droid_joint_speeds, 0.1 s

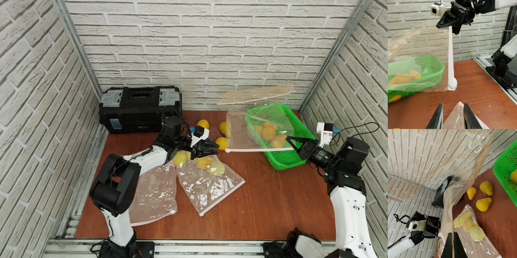R joints -25 57 48 -12 -62 41, 312 -285 304, 77 61 -18, 19 -49 -85, 1. L joints -25 104 64 24 74 19, 318 -22 230, -16 -98 -8, -98 17 -5, 24. Camera -120 64 895, 63 0 -78, 0 -100 1

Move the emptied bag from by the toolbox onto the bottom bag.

[0.00, 0.00, 0.00, 0.00, 0.00, 0.00, 1.00, -0.14, 0.04, 0.08, 0.05, -0.11, -0.09, 0.75]
